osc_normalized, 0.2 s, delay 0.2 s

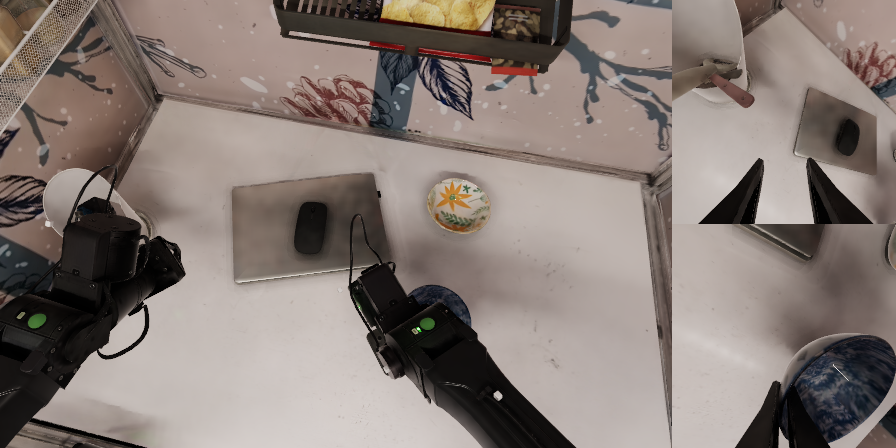R 297 -84 80, 28 -9 -96, 59 -77 25, 5. L 315 308 168, 61 14 -78, 55 -79 28, 41. Camera 148 0 758, 42 9 -90, 21 -98 0

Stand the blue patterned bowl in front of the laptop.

[-0.109, 0.106, -0.007, -0.001, -0.003, 0.032, 1.00, -0.002, 0.023, 0.009, -0.087, 0.000, 0.110, 0.07]
